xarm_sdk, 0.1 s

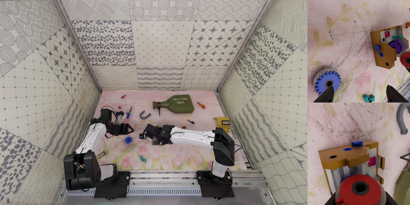R 228 35 110, 51 8 -86, 86 -2 51, 53. L 248 228 127, 25 -59 -77, -17 -80 57, 68. Camera -128 62 882, 63 0 -77, 0 -100 0
right.set_servo_cartesian([227.8, 34.6, 110.2, 149.5, -4.4, 91.5])
right.set_gripper_position(491)
left.set_servo_cartesian([248.0, 227.7, 126.6, 143.4, -17.6, 0.4])
left.set_gripper_position(628)

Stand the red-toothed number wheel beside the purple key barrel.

right.set_servo_cartesian([224.5, 22.4, 91.8, 149.8, 0.6, 93.0])
right.set_gripper_position(109)
left.set_servo_cartesian([247.8, 227.7, 126.6, 143.4, -17.5, 0.4])
left.set_gripper_position(634)
